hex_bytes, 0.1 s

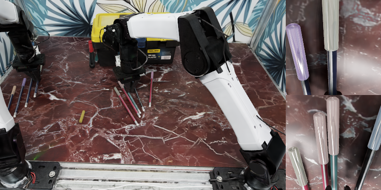R -35 507 543, 0 100 -2, 91 1 42, 13. L -396 514 596, 0 100 -2, 97 0 23, 6. Camera 534, 2 70 71, 100 -3 0

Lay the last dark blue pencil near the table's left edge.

8077FC7FF803808801E058038037FC800800800FFF
